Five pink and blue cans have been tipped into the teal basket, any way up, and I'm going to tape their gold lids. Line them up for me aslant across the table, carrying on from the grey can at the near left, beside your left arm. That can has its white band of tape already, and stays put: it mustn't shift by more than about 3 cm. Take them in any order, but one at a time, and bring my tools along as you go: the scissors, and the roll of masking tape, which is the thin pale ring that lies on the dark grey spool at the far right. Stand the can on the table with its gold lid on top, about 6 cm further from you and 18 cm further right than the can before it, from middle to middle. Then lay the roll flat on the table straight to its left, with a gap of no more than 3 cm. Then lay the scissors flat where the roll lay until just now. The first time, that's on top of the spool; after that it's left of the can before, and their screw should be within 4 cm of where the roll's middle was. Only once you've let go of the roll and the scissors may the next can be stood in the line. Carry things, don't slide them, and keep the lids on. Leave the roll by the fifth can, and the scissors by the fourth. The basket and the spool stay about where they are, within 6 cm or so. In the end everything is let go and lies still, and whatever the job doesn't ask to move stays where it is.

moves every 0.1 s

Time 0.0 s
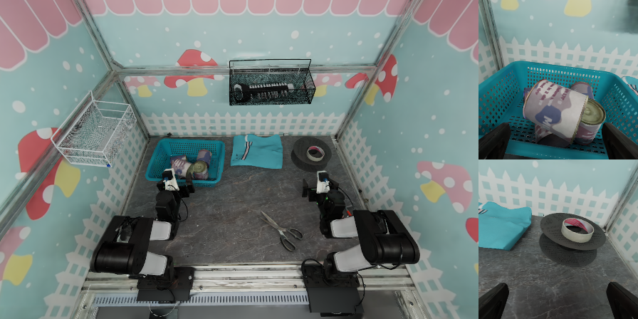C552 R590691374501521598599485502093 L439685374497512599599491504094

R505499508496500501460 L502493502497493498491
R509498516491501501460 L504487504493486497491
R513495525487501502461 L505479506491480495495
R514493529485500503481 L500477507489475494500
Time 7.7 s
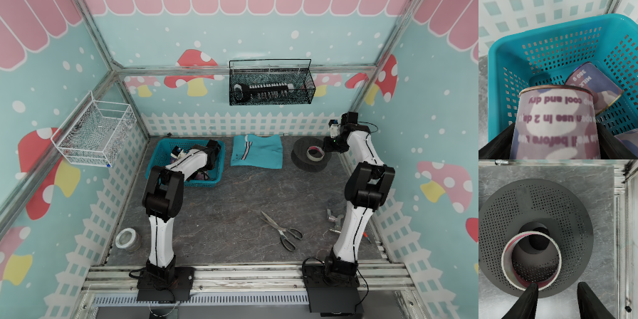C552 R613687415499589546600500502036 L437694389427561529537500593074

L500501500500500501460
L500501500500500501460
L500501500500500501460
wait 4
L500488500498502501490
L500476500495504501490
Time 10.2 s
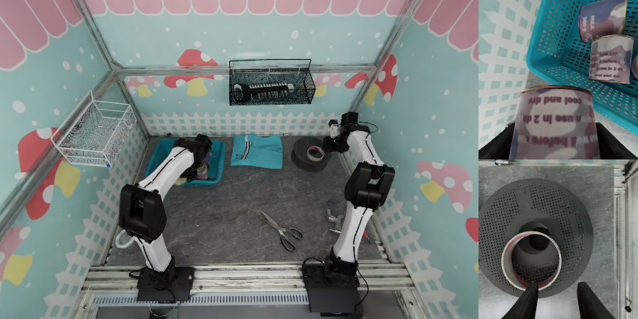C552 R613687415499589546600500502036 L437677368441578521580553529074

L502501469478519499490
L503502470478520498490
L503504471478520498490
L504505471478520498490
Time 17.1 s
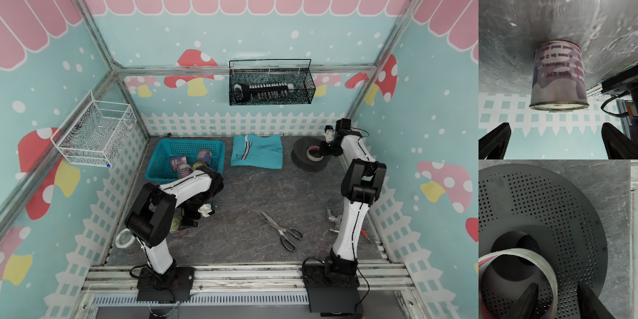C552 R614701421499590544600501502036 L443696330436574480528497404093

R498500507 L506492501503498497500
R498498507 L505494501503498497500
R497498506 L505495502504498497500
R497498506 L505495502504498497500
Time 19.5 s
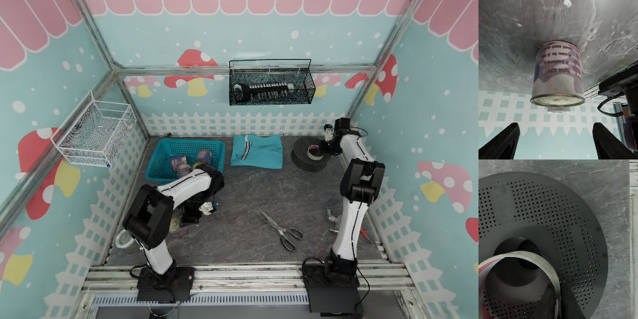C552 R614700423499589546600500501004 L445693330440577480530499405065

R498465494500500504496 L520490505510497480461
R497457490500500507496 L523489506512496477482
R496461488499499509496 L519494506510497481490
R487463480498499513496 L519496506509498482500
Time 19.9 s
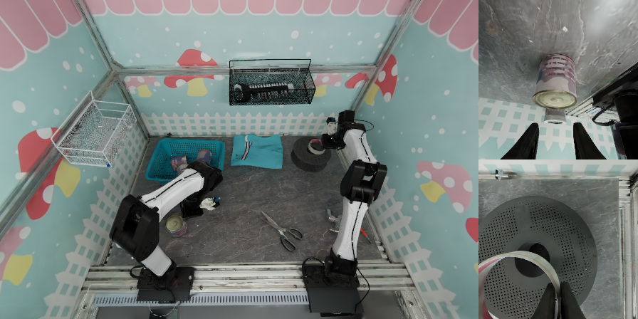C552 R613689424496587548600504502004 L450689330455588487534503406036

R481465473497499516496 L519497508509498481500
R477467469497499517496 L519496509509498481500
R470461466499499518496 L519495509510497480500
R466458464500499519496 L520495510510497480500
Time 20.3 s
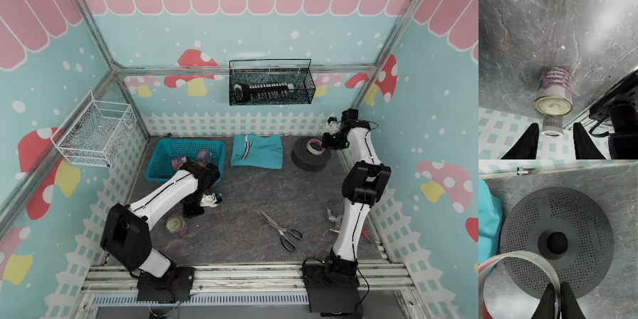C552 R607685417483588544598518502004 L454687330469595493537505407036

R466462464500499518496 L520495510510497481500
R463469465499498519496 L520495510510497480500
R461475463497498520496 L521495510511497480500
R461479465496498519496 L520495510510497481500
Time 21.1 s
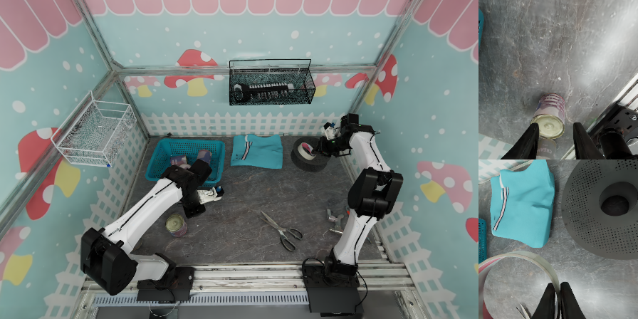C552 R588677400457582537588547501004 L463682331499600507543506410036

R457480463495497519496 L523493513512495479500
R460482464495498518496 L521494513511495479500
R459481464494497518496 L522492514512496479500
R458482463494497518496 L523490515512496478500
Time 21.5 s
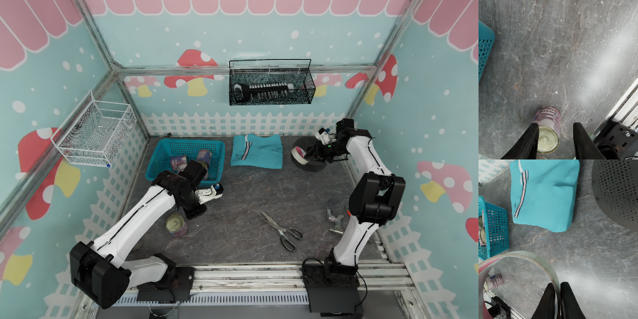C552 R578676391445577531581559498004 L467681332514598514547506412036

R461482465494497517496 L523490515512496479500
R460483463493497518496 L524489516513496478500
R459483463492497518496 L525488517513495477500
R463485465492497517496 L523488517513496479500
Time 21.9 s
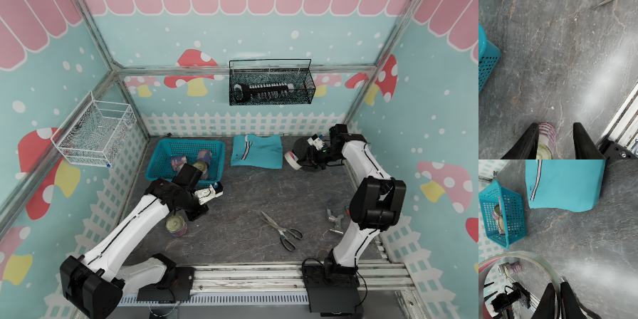C552 R567675383434572523572569494004 L471679332529593522551505414036

R461485465492497517496 L524485518513496478500
R461485464491497517496 L525484518514496477500
R464486466492497516496 L524484517513496478500
R464485465491497516496 L524482518514496477500
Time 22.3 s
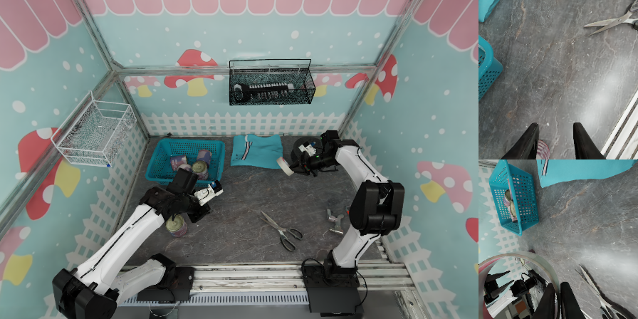C552 R556676374425565514564576488004 L476678333542586530555502417036

R463486465490497517496 L526479519515496476500
R467487467491497515496 L524480518515496478500
R465488466490496515496 L525478518515497477500
R465488466489496516496 L526476518516497476500
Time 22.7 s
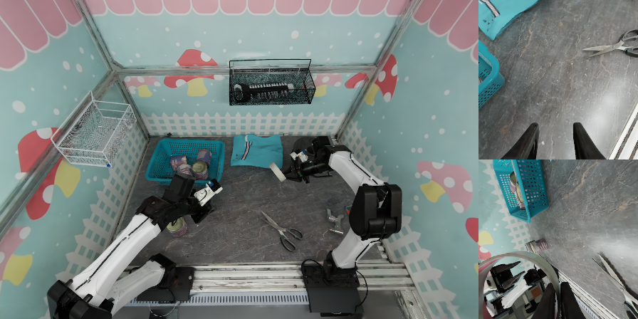C552 R546676366418558504556581481004 L479676334553576539560500420036

R468488468490496515496 L525476517515498477500
R467488466489496515496 L526474516516498477500
R466488466488496515496 L527471517517497475500
R470487468489496513496 L525472515517498477500
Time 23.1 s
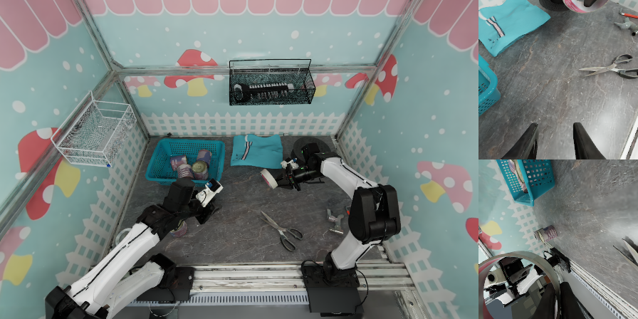C552 R536678357413549494549583473004 L484675336562563546562496422036

R469487468488496513496 L524470516517497476500
R472487470488496513496 L523467517517497476500
R473488470489496513496 L522468516517497477500
R481487478492497511496 L517469514515497482500
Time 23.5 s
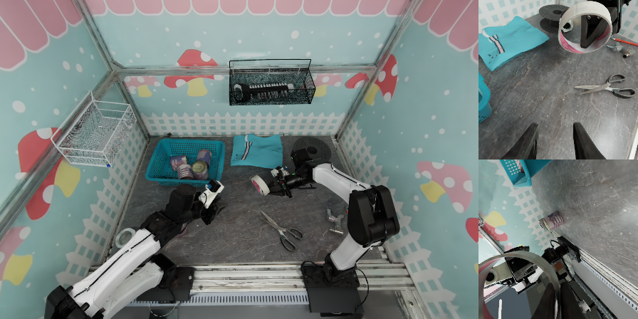C552 R527679350410542484544582465004 L489674337569550551563492423036

R485486481494498510496 L518470516515498484500
R487485483495498509496 L518471517514498486500
R487487481495498508496 L518476517512498488500
R488487482495497507496 L516477516512498489500
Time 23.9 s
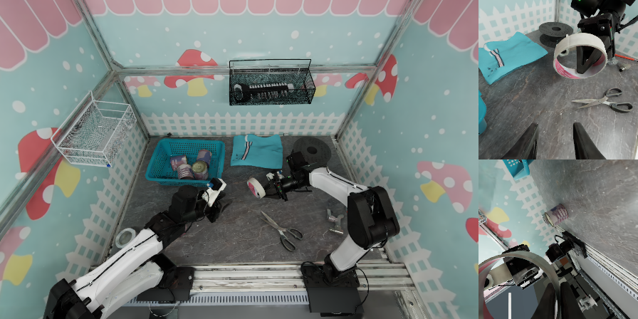C552 R523679347409537481541582461004 L494671339572542554563491423036

R491487484496498507496 L514478515511498490500
R493487485497498507496 L512479513511498491500
R493488484497498506496 L511477512511498490500
R493488485497497506496 L511478512510498491500
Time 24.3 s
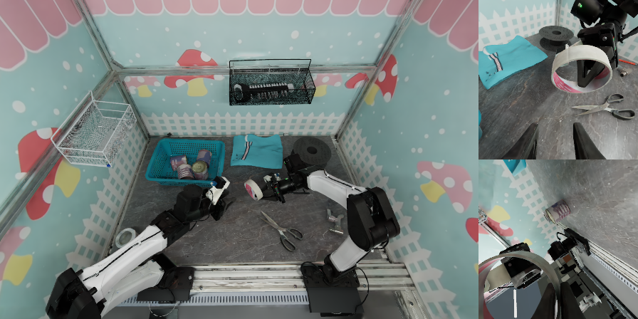C552 R520679345408535479540581458004 L497671341573540556564491423036

R493488485498497506496 L510480512510498491500
R496488487498498506496 L508481510509498492500
R499489488499498505496 L506480508509499492500
R501488490500498505496 L504481507509499493500
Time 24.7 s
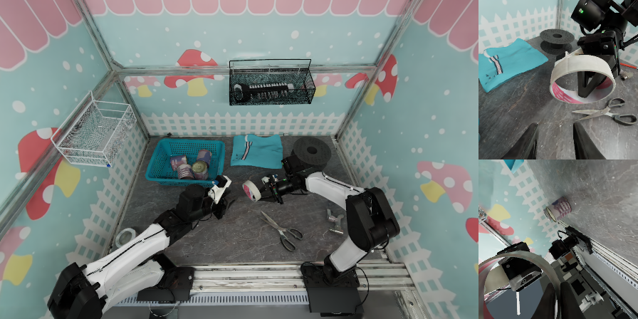C552 R519679344408533478540581456004 L498670343573538557564490424036

R501487490500498505496 L504482506509499493500
R501487490500498505496 L503483506508499493500
R501487490500498505496 L503484505508500494500
R501489491501498504496 L503484505507500494500
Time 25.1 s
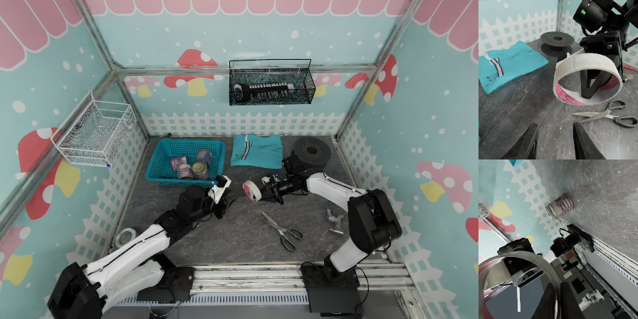C552 R519677342407531478538582457004 L499670343573536558564491424036

R501494494500498503496 L503484505507500495500
R500499497 L503486504506500496500
R500502498 L502490502504500497500
R501503499 L501494501503500498500
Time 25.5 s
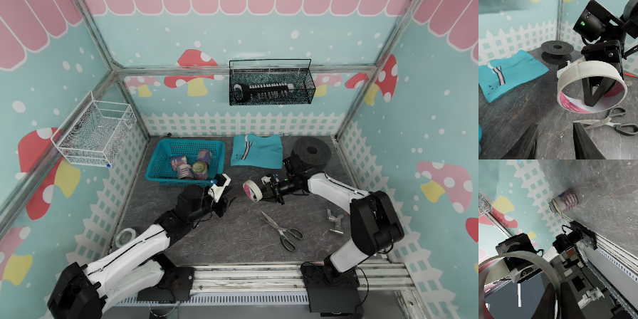C552 R519675341407528477536583458004 L499666344575530560564492424036

R501504499 L500497501
R500504500
R500503500
R500503501
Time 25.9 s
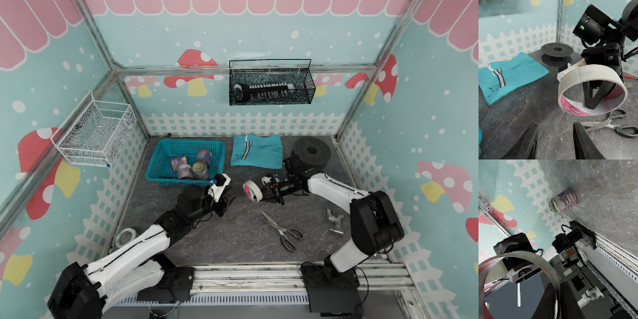C552 R519675341407528476536583458004 L500666344575529560564492424036

R500503501
R500503501
R500503501
R500502501
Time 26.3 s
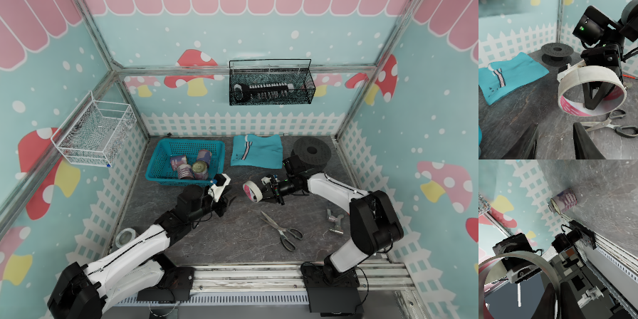C552 R519676341407529476536583457004 L500666344575529560564492424036

hold
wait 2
L509503505501501499500
L517505509
L522506513503501498500
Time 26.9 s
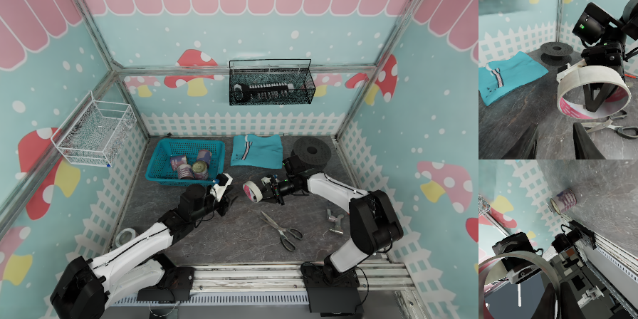C552 R519676341407529476537583457004 L502669345575530559563492423036

L517500510503500497500
L513491511505499496500
L511489511505499496500
L512492511503499497500
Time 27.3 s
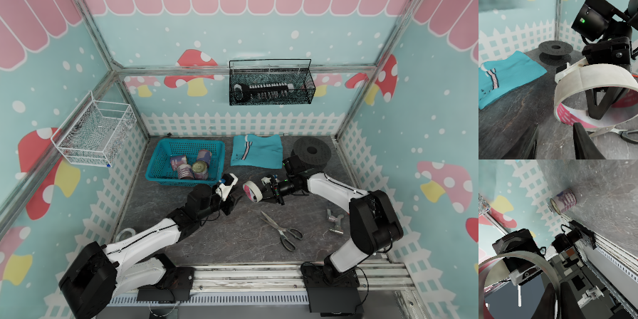C552 R519676341407529476537583457004 L506671348575530559563493423036

L512492511503500497500
L512488510503500496500
L512488510503500496500
L512489509503500496500
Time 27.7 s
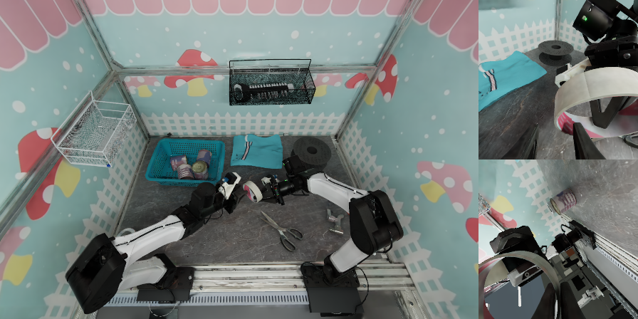C552 R519676341407529476537583457004 L508672350575530559563493423036

L511490509503500497500
L509489507502499497500
L507488506502499497500
L505488504502499497500
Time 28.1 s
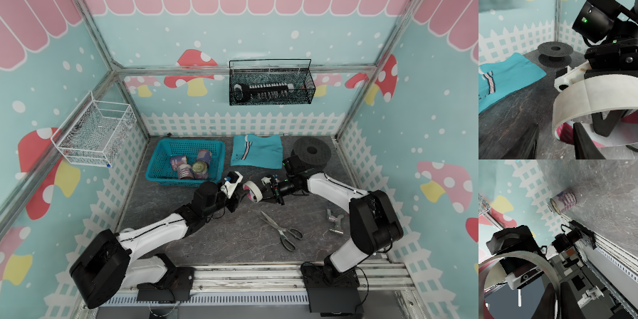C552 R519676341407529476537583457004 L510672351575529559563494423036

L504490504502499497500
L504491504501499497500
L504492504501500497500
L504493503
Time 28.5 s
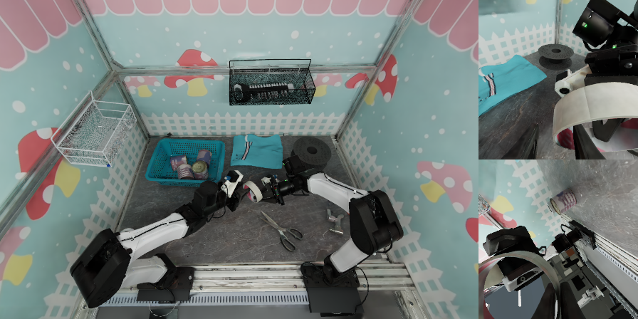C552 R519676341407529476537583457004 L510670351575527560563493423036

L502495502
L501497501
hold
hold
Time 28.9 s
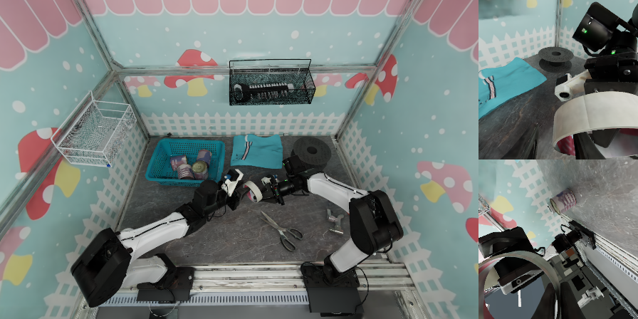C552 R519676341407529476537583457004 L511669352576526560563493423036

hold
hold
L500501499500500500464
L500501499500500500464
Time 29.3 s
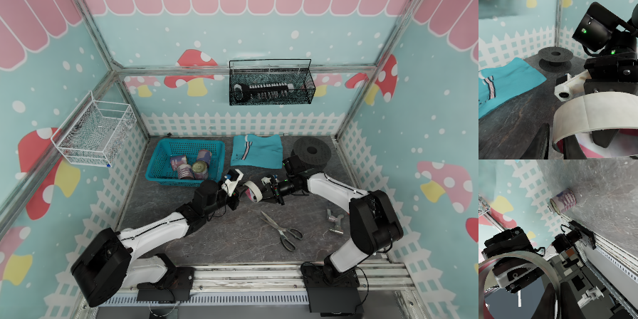C552 R519676341407529476537583457004 L511669352576526560563493423010

L500501499500500500485
hold
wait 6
R500500500500501500532
R500500500500501500532
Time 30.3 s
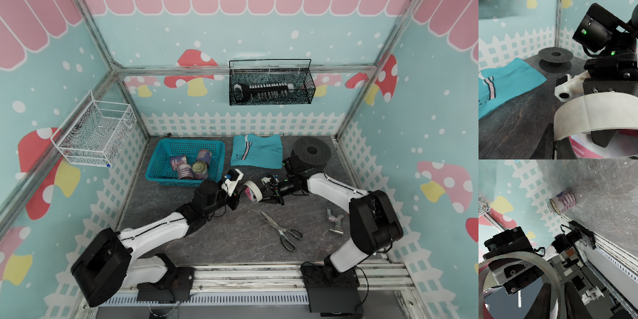C552 R519676341407529476537583457023 L511669352576525560563493423004

R500499500500500500523
L500502499
L499502499
L499502499
L499503500
L499502500
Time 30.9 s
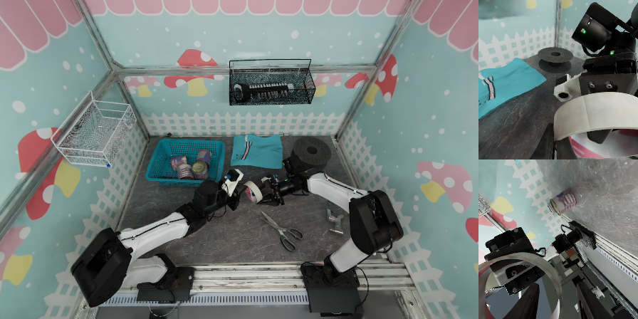C552 R519676341407529476537582457035 L511669352576525560563493423004

hold
R509497502502500499500
R519494505
R525492506508497496500
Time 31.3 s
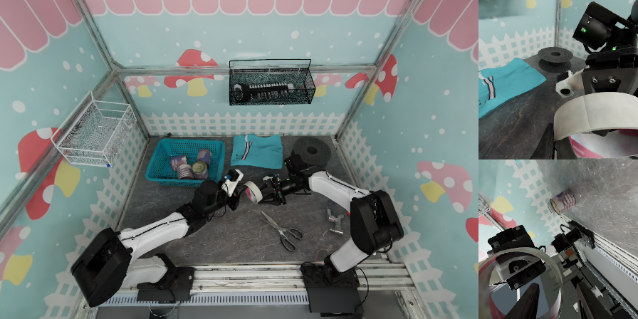C552 R522674342407530477537583459035 L511669352576526560563493423004

R528495505513494493500
R527504496517491489500 L486504498497500504497
R527511489518489487500 L473507496494500508497
R525517485517489486500 L461509493491500512497
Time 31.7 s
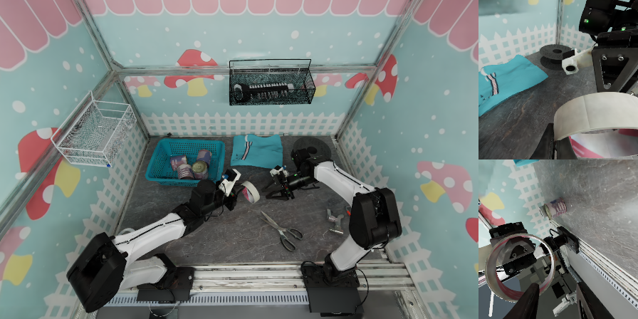C552 R529674344412542479546586477035 L506669351574529560565492424004

R522517486517490487500 L456513490489501515497
R517513489516491489500 L463517488488502516497
R515510490515493491500 L464517487487504516497
R513510490513494492500 L462514487486504516497
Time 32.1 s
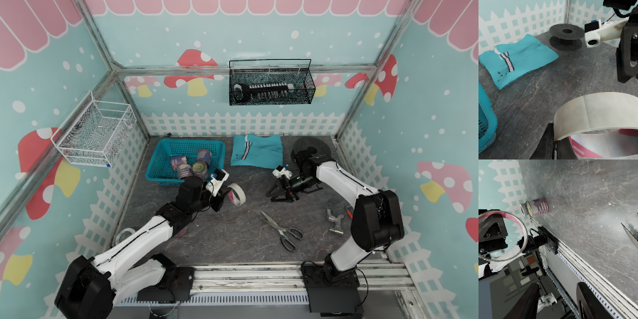C552 R534678342418554479556583495035 L493673350568545558568493427004

R512511489510495493500 L461512487487504515497
R511512490510495493500 L461511484487505516497
R510512491511495493500 L461512482486506516497
R509511492511496494500 L462511482486506515497
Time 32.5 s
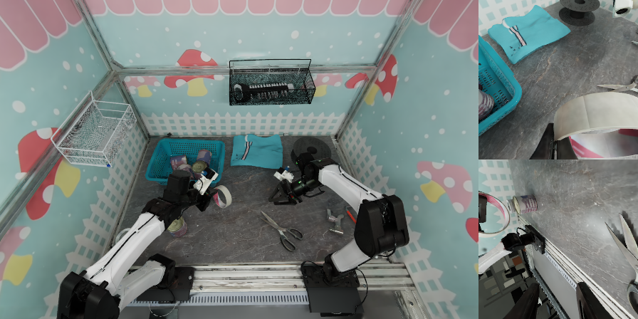C552 R537681340423561481561579506035 L479675349559561553570495429004

R508511493512496494500 L461510481486506515497
R508511493512495494500 L460512480485506516497
R506511494511495494500 L463512480486506515497
R506512493512495494500 L462511480485506515497
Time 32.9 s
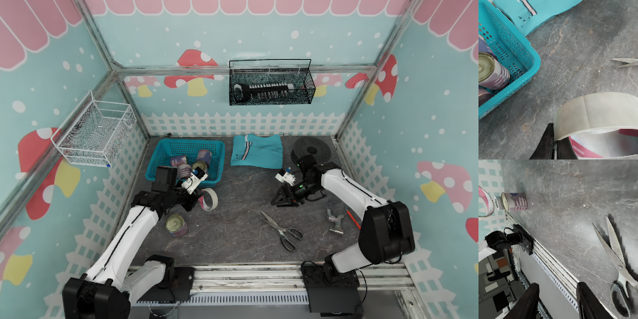C552 R539684338427567485565574516035 L466678347548575546571497430004

R506513492512494493500 L461509479485506515497
R505511493512495494500 L465507481486506514497
R505511494513495494500 L463506481486506515497
R506513494513495493500 L460507481485506517497
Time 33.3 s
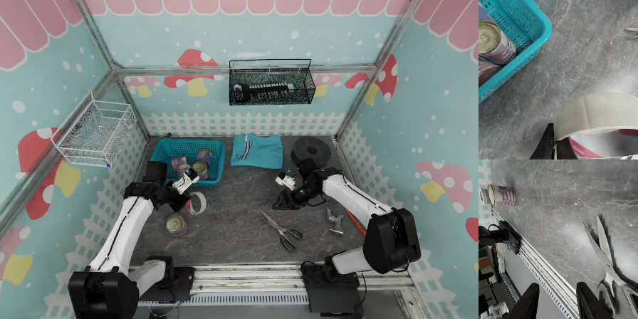C552 R541687336432573489569568527035 L454680344538586535570499429004

R505511495511495494500 L464505483486505515497
R505512495512495494500 L462505482486505516497
R506513495513495493500 L460504481485504517497
R505511494511496494500 L466503483486503514497
